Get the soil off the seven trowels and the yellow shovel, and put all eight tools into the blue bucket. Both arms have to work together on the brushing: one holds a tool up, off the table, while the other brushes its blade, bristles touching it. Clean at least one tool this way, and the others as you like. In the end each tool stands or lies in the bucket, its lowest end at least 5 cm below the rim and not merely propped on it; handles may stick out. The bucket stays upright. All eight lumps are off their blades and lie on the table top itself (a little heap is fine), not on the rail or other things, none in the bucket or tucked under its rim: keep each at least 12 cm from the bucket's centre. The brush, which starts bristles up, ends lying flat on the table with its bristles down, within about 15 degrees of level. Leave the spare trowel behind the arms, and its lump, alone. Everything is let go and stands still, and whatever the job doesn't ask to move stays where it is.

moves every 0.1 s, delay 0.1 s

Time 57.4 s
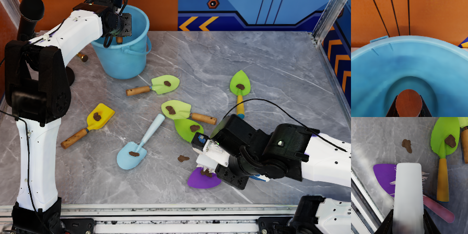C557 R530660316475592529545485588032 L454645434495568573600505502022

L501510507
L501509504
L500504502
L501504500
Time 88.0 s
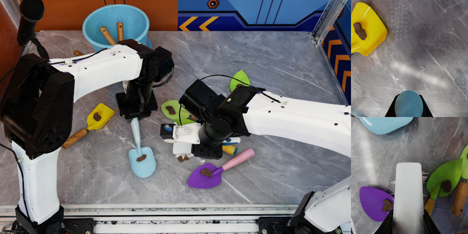C557 R511662329477596517502483599032 L468669356476597502592522534023

R485495508510495501490 L498494513510494499490
R492493511508498501490 L499490513509495499490
R494493509507499501490 L499490513509496499490
R494493508506499501490 L499490513509496499490
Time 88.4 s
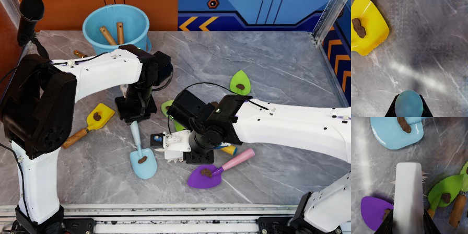C557 R509663329477595520499479598032 L468670356476597502591522535023

R494493508505499501490 L499490513509496499490
R495494508505499501490 L499490513509496499490
R495494507504499501490 L499490513509496499490
R495494505504499502490 L498491511507497500490
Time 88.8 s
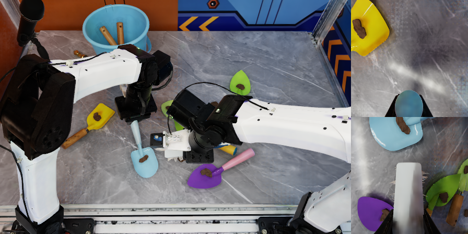C557 R509663330477595522498477597032 L468669358478597506590518539023

R496495504 L497494506504499501490
R497497502 L497497501
R498497500 L498499499
R499498499 L498499499
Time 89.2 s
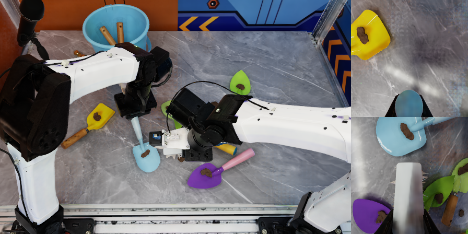C557 R508662331476594524498475597032 L468667359478597509590517541023

R499498499 L498499499
R499498499 L498499499
L498499499
L499499499
L499499499
L499499499
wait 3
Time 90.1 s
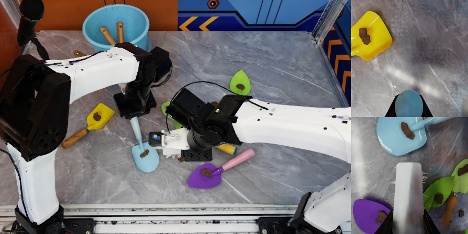C557 R508662331476594524498475597032 L467667359476597510589518541023

hold
hold
L502500499
L502500499
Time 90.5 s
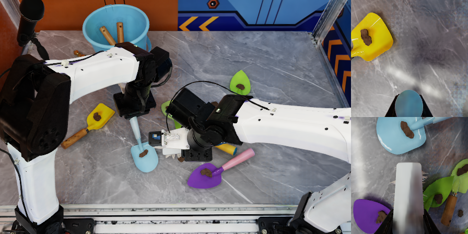C557 R508661331475594524498474597032 L467667360476596510590518541023

L502501499
R486500499499500499490 L502501499
R471499498 L502500499
R455500497499502498490 L502500499
R452508495498504496490 L502501499
R458518497497505494490 L502501498
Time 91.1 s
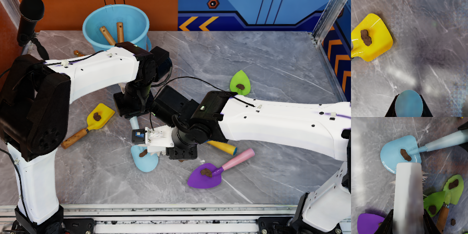C557 R493657330471592525496472596032 L467667360476597510590518541023

R464523500497506494490 L501501498
R482529504497506494490 L501501498
R496533505498505494490 L501501499
R506527504498504495490
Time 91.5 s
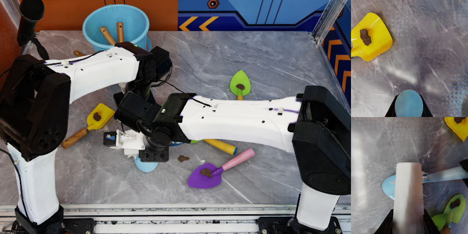C557 R482662330474593525498474597032 L468667360476597510590518541023

R506521503499503496490
R506518502499502496490
R507518501498502496490
R508519501498502496490
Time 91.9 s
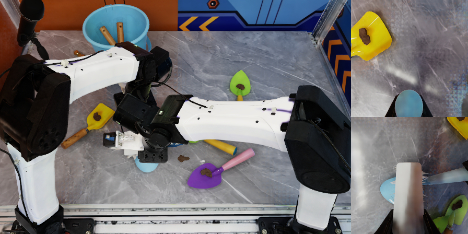C557 R481662331474593525498473596032 L468667359477597509590518541023

R507519500498502496490
R511520500498501496490
R514518501499501496490
R522517500499501496490 L499500498
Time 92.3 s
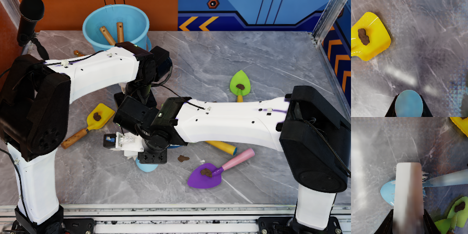C557 R481665331473593526499473596032 L468667360478597510590517541023

R530517500498501494490 L498500498
R538516501498501493490 L498500498
R544516501497501491490 L497500498
R549514499497501490490 L495500497499500503490
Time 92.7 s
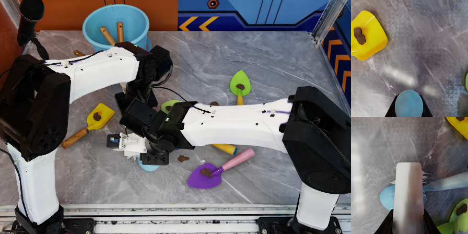C557 R482666332467591527501472596032 L470667360480597510590514542023

R553512498497501488490 L493500496499501504490
R557512497497501487490 L492499496499501504490
R558514497497501486490 L492500496499502505490
R553512498497500488490 L496500498
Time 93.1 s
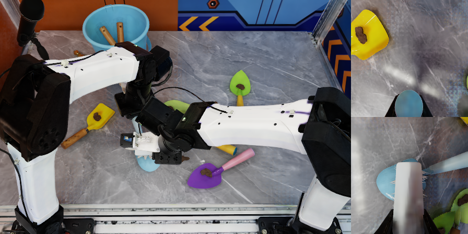C557 R494669332473593525501474597032 L467667359476597509589518541023

R539500499499499494490 L502501502
R543496499499499494490 L502501502
R547494498499499494490 L502501503
R550485495500498495490 L503501503
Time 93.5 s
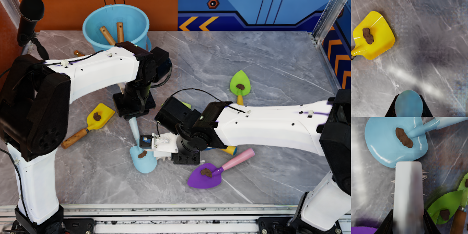C557 R506670332478594524501476597032 L467667359475596508589520540023

R548473494501497498490 L504501503501499497490
R545470493501496500490 L504501503501499497490
R542473492500496499490 L504501503501499497490
R529486490498496498490 L504501503
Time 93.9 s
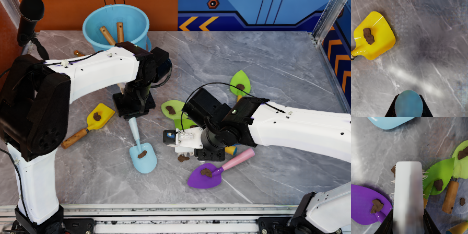C557 R520661333478593528503471596032 L467667359475596508590520540023

R516496489497496498490 L504501503
R507501489496496498490 L504501502
R504501491497496499490 L504501502
R502499493497497500490 L503501502
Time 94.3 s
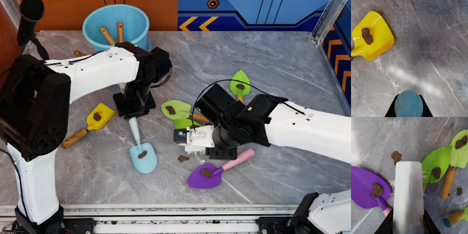C557 R524660332480594527501472596032 L467667359476597508590519539023

R501498494498497501490 L502500502
R501498495498498501490 L501500502
R501498497
R501498498
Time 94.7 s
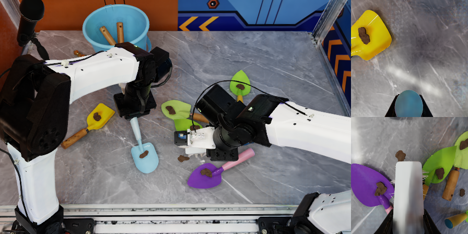C557 R524660330479595525498474597032 L468667359477597509590518540023

hold
hold
hold
hold
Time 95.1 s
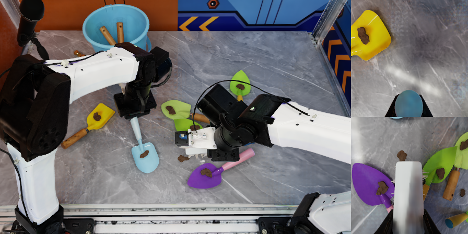C557 R524660330479595524498475597032 L468667359477597509590517540023

hold
L500493500
L500488500
R494501499499504502490 L500483504502499500490
R488503498497509505490 L500478509503498500490
R475505495494519509490 L496477518502496502490
R463508492490527513490 L491478525499495504490
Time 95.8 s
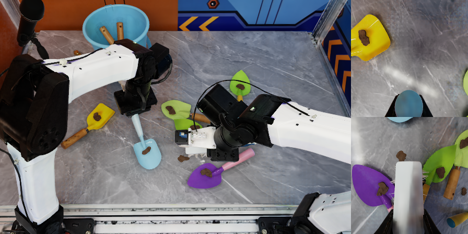C557 R523660329478594524506476597032 L469663363479597512589513544023

R455509491488531515490 L489497520497496506490
R452505494488535517490 L489521509493498507490
R458498500491530515490 L490531494491500508490
R466496502494524513490 L495527492492502506490
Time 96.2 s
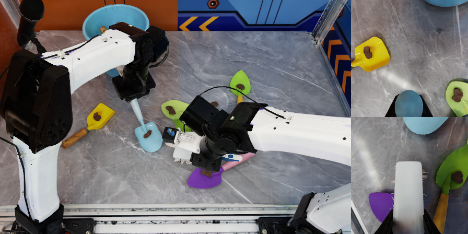C557 R513665325475595519534490593032 L467663370477596513586514549023

R476495504497516510490 L496517493495502504490
R483496503499510507490 L497511494496502503490
R486496504500505505490 L497509494496502503490
R488497503500503503490 L497508494496502503490
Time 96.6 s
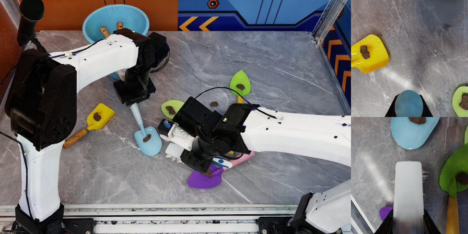C557 R510664325472594520546495589032 L467665370476596512586515549023

R489497503 L497508494495502504490
R489497503 L497507494495502504490
R490497503 L497507494495502503490
R493497503 L498505495496502503490
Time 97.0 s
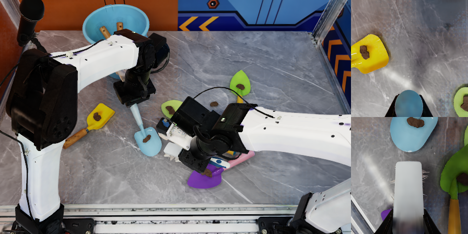C557 R508664325471593520548496588032 L466666369475596510585517549023

R496498502 L499503496497502502490
L500502498
hold
hold
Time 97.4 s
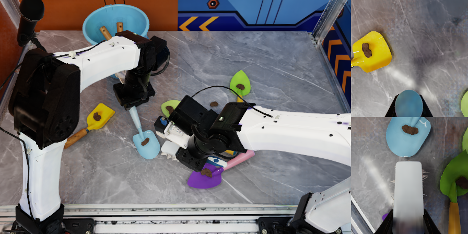C557 R507663326470593521548496588032 L465667368474596507585520548023

L501498502
L501498502
L501499502
L500498502
